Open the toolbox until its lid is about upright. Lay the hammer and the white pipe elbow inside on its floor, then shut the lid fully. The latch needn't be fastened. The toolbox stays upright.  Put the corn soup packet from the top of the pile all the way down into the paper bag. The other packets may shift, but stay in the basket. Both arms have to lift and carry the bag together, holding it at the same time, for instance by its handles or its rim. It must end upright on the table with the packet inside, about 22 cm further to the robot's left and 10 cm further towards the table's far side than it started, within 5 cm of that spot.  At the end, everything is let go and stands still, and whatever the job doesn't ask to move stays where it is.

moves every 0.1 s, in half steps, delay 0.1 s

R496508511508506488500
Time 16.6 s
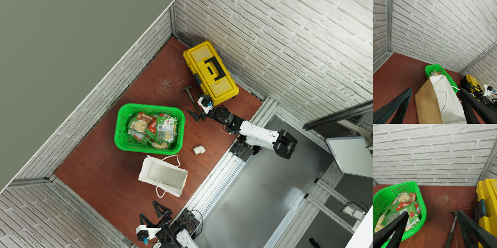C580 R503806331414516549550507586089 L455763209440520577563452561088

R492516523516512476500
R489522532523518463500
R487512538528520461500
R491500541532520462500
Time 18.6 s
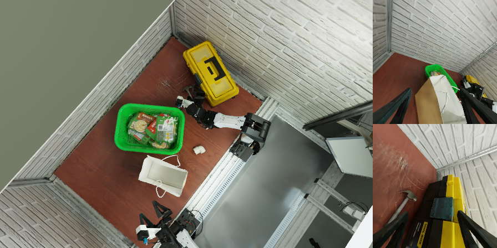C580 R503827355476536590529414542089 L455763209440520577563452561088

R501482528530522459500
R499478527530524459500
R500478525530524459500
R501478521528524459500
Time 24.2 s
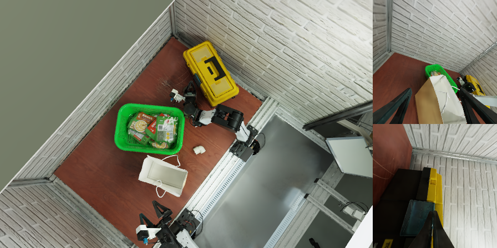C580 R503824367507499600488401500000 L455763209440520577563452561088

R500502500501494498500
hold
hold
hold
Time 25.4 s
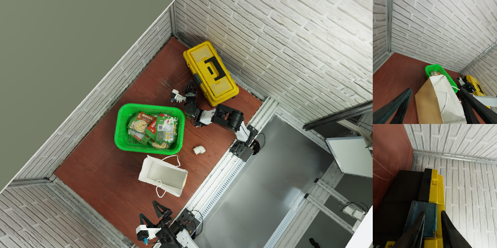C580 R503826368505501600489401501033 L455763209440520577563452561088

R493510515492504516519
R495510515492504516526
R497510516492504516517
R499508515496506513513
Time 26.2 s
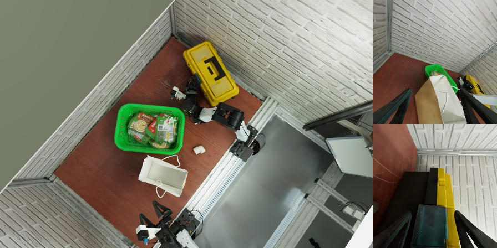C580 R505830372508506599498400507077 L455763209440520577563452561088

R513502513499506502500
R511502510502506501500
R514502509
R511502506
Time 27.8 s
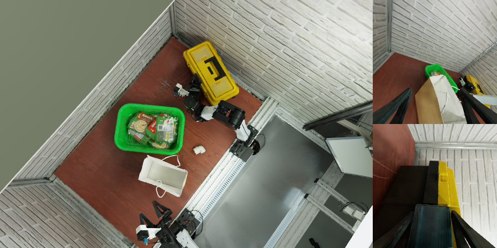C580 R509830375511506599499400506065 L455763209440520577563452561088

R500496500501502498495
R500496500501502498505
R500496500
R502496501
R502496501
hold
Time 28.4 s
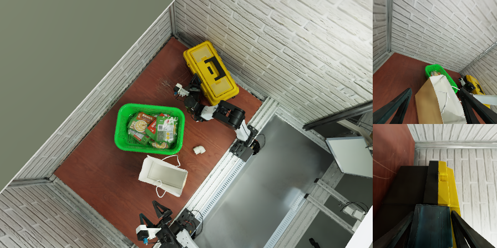C580 R509830375512506599499400506065 L455763209440520577563452561088

hold
R500492500497500501500
R500484500496500505500
R500476500494500511500
R501468498491498516500
R501464498490498518500
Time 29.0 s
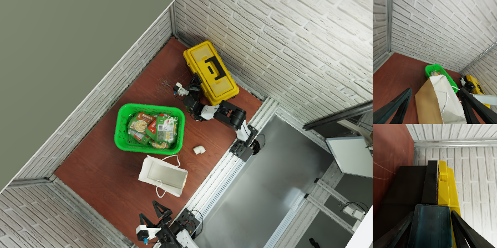C580 R509829375513508599502400508065 L455763209440520577563452561088

R501462498489498520500
R498462499489496522500
R496458501490494524500
R496454501489494526500
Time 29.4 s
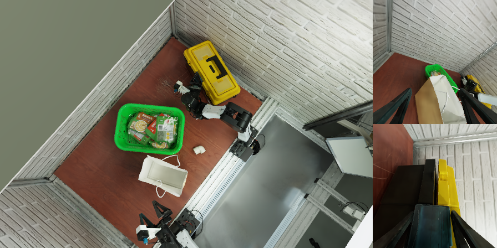C580 R511825375514515598509401514064 L455763209440520577563452561088

R494450500490494530500
R494448500492494531500
R494446500493494534500
R490454499495494528500
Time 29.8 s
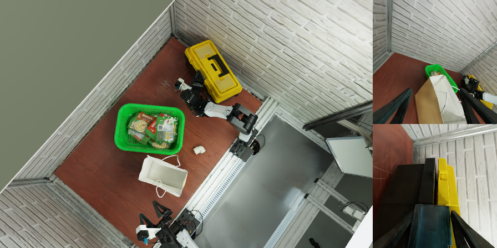C580 R512822376514521597515403519064 L455763209440520577563452561088

R487460500498494525500
R485466499502494520500
R484468499503492518500
R484468499503492516500
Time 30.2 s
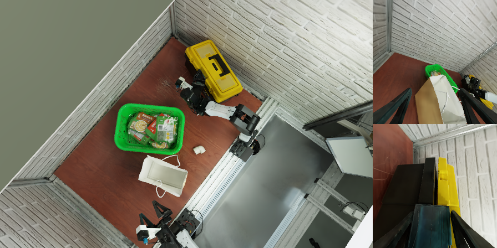C580 R513820376514524596520404521064 L455763209440520577563452561088

R484468499503492516500
R485468499503494516500
R487472502504496514500
R491478501504498508500
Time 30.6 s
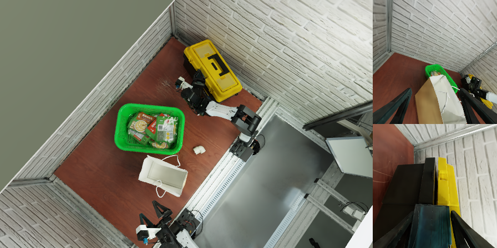C580 R511818376510525596524406523063 L455763209440520577563452561088

R496484501505500504500
R502490501504502501505
R504492501
R504492501
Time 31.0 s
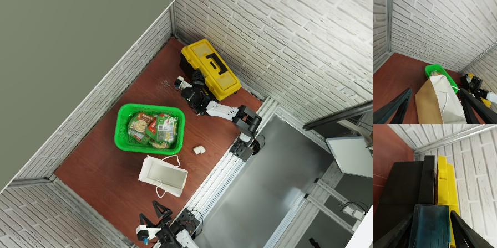C580 R510817376508525596525406523063 L455763209440520577563452561088

R504492501
R504492501
R504492501
R504494501
R504494501
R504494499
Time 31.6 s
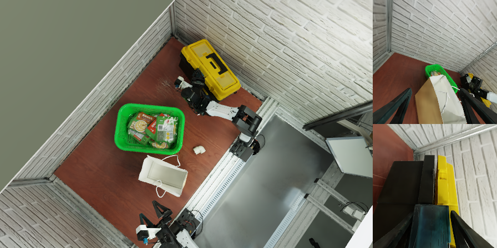C580 R510817376508525596525406523063 L455763209440520577563452561088

R504496499
R504496499
R504496499
R504496501
R504496501
R504496501
hold
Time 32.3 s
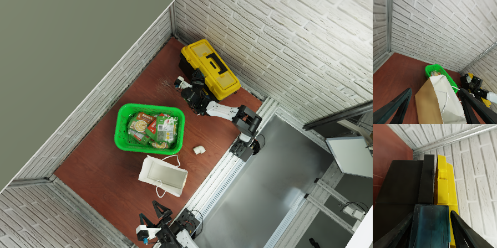C580 R510817376509525597525406522063 L455763209440520577563452561088

hold
hold
hold
hold
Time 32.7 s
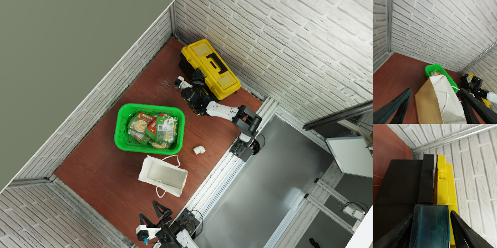C580 R510817376509524597525405521063 L455763209440520577563452561088

hold
hold
hold
hold
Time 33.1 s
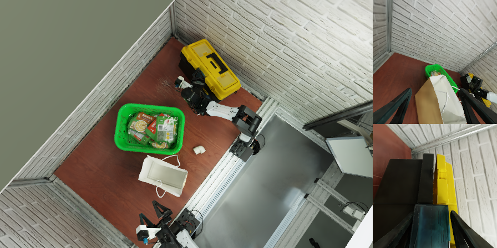C580 R511816376510524597525405521063 L455763209440520577563452561088

R497506497501498498500
R494510494504498495500
R493516489508496490500
R492526485510496482500
R493534483511496478500
R494540485511498474500
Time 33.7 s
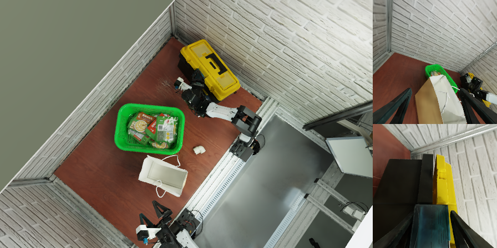C580 R510816374508519598523404517062 L455763209440520577563452561088

R496548486509498472500
R496552486509498473500
R498556487508498475500
R498558487508498475500
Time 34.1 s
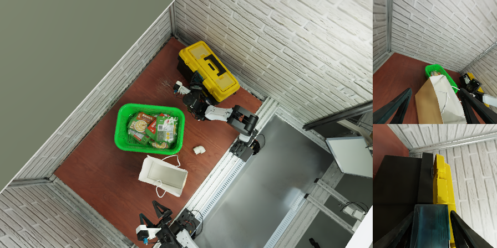C580 R508818372509511599512401509062 L455763209440520577563452561088

R500560487509498478500
R500562487509498478500
R502566488508496477500
R502566488508496477500
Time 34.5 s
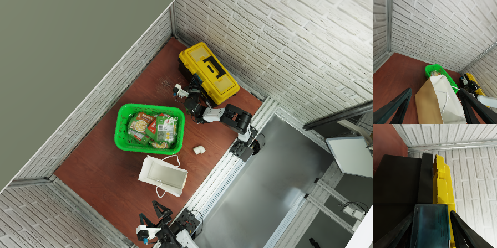C580 R508821370510504599505400503062 L455763209440520577563452561088

R499564489504494480500
R497562491504494482500
R494554492494492492500
R494548492487490502500
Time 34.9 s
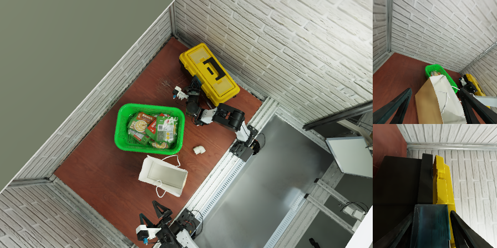C580 R508824369512498599498400498062 L455763209440520577563452561088

R492544493482490511500
R492538493475490517500
R489538494474490521500
R485538493472490522500
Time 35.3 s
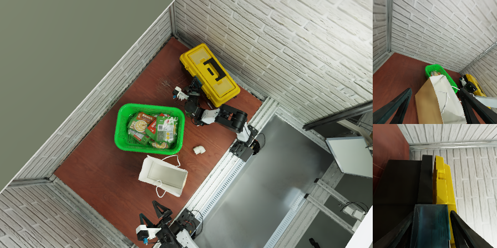C580 R508824368512504599505400503062 L455763209440520577563452561088

R485542495478488516500
R485544495482488509500
R485538495483488507500
R487532496483488507500
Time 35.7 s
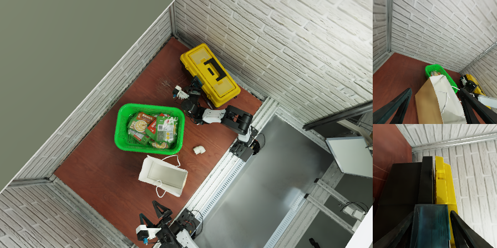C580 R508824368511510599513401509062 L455763209440520577563452561088

R490520499480488510500
R490514499479488512500
R492514499479490512500
R494518498477490511500
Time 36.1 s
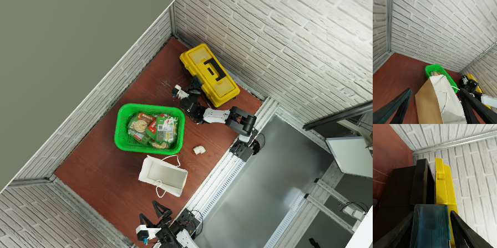C580 R507820367509514599520403512062 L455763209440520577563452561088

R498524499476492509500
R498522499473492510500
R499520502473492510500
R499520502473492510500
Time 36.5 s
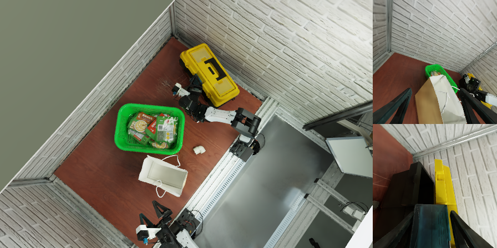C580 R507815368507520598529406517062 L455763209440520577563452561088

R498520499474490508500
R498520499474490508500
R496528499477490505500
R492536497479490499500
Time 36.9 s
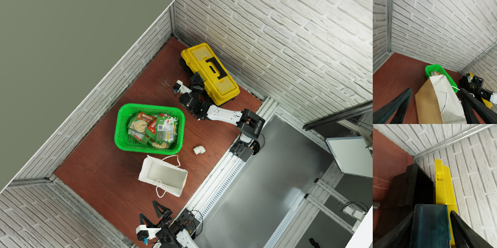C580 R508811368505525597535409522062 L455763209440520577563452561088

R491544495482490496500
R491544495483492494500
R491546495483490494500
R491546495483492494500
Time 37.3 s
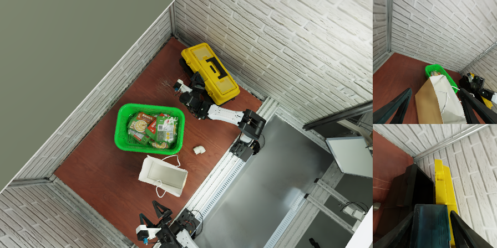C580 R508811368505526596537410523062 L455763209440520577563452561088

R491544495484490492500
R493542496486492491500
R495542496487492489500
R497538497489492488500
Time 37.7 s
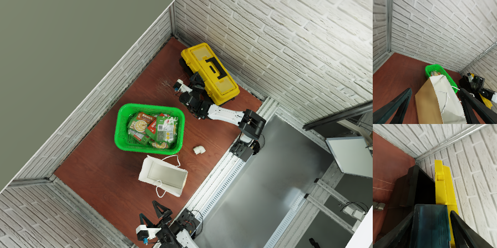C580 R507812368503528596540412525062 L455763209440520577563452561088

R499534497490494486500
R503530499492496485500
R503528499494496485500
R503524499494498487500
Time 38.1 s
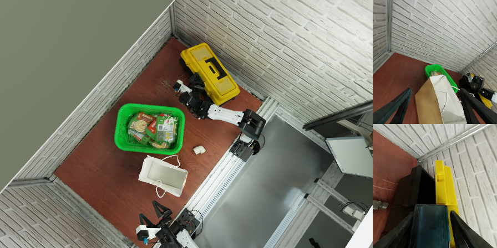C580 R507813368502530595539412527062 L455763209440520577563452561088

R504520499496498488500
R503516497497498491500
R503508497498498493500
R501506496
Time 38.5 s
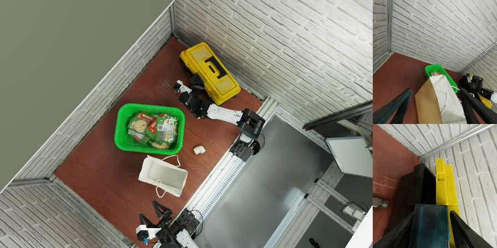C580 R507815368502532595536411529062 L455763209440520577563452561088

R501504496
hold
hold
hold
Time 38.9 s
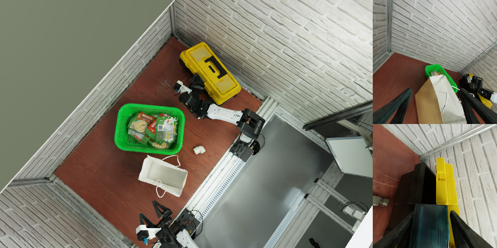C580 R507816368503532595535411529062 L455763209440520577563452561088

hold
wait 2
R503488503498500506500
R505478504494500511500
R508462507488500517500
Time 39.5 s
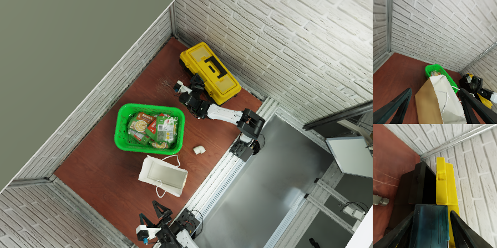C580 R508817368503533594534411531062 L455763209440520577563452561088

R511442510485500527500
R513424513485500533500
R513414513487502538500
R514408515489502539505
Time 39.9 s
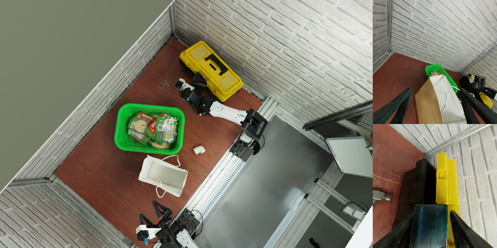C580 R510815369500543590537416540062 L455763209440520577563452561088

R517406518491504541500
R521406520491504541500
R524406523493506542500
R526406523493506542500
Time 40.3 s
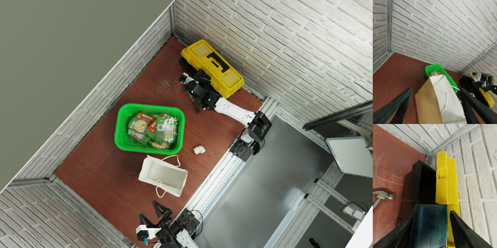C580 R513808371494553585545426549061 L455763209440520577563452561088

R529408526494508542500
R532408530494510544500
R534410530494510544500
R536410533494512544500
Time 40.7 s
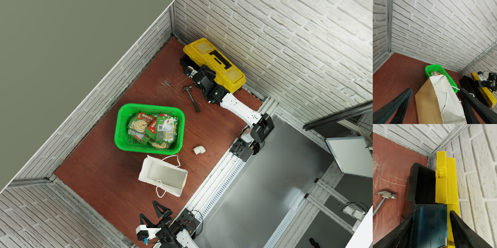C580 R517802374488561579553437557061 L455763209440520577563452561088

R538410532496512543500
R540412532496512543500
R544416533496514543500
R547418537494514542500
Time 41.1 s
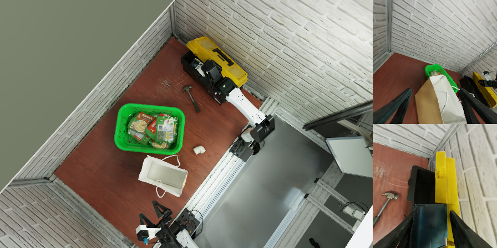C580 R522797379480566572560450563061 L455763209440520577563452561088

R546422538495514540500
R544428540493514540500
R539436540493514540500
R537446542491514539500
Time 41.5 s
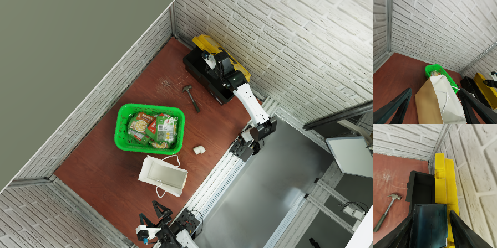C580 R529790383471569566567465566060 L455763209440520577563452561088

R535452541490514537500
R530462537492516529500
R529470535494516525500
R527474532495518522500
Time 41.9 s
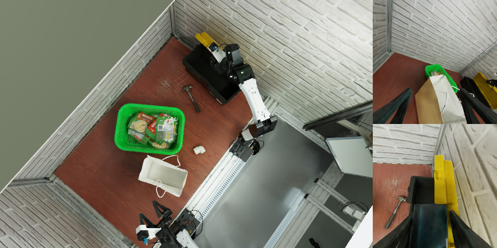C580 R533786386461569561570480568060 L455763209440520577563452561088

R529476535496518520500
R530478535496518518500
R527480532498520514500
R527482532498520514500
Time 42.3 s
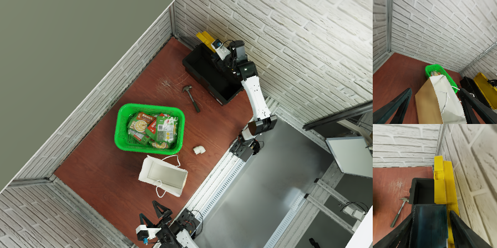C580 R534785387456569557571488569060 L455763209440520577563452561088

R529484535498520514500
R532484536498520514500
R529486535499520510505
R525488532500522506500
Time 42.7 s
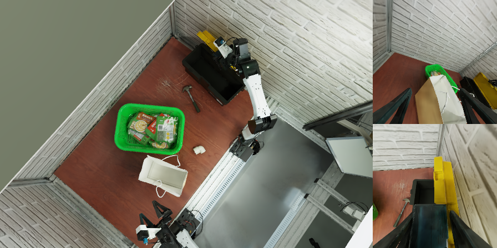C580 R536784388452568555571493570060 L455763209440520577563452561088

R522490528501522504500
R522490528501522504500
R522490528501522504500
R522490528501522504500
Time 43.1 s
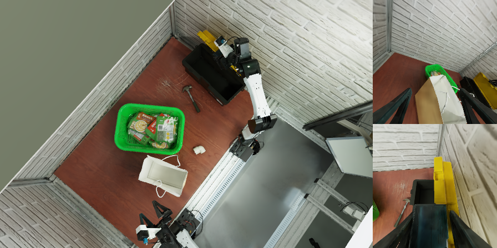C580 R536784389452568555571494570060 L455763209440520577563452561088

R520490528501522503500
R521492526503520503500
R522492524504518501500
R519496519504514499500
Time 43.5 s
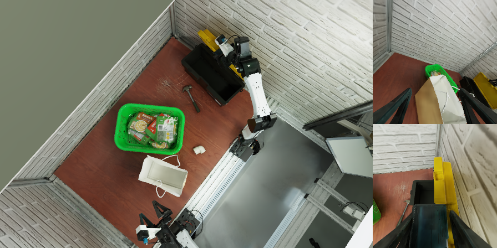C580 R536783390452568556574497567060 L455763209440520577563452561088

R516498514503512499500
R510500508501508496500
R504504501
R497504495
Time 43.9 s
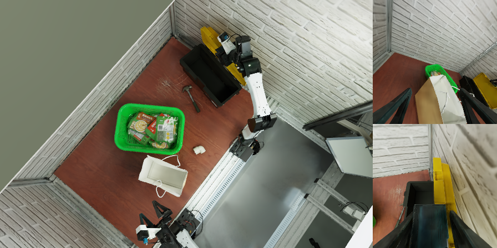C580 R539782393457567561579494561060 L455763209440520577563452561088

R492504491
R491504489497494501500
R480506483495486503505
R477506482495484503500
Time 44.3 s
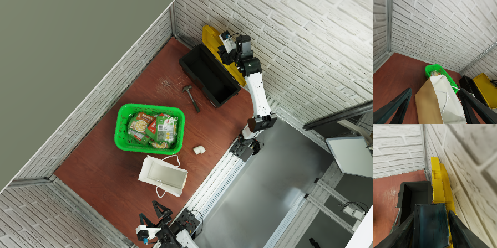C580 R542782395462567564582492557054 L455763209440520577563452561088

R478506482495486503505
R481508481495486503505
R482508484494488504500
R484510484494490504505
